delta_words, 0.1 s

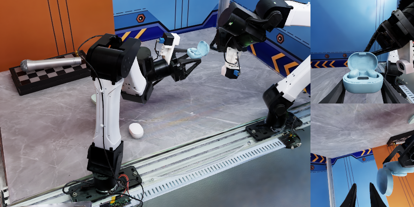R 200 528 983, -42 60 68, -91 -25 -34, 22. L 124 562 970, 92 -19 35, 36 0 -93, 57. Camera 790, 0 61 79, 100 0 0

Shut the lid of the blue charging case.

R left 17 up 8 near 7 ccw 1 open 1 L tipaway 0 close 11
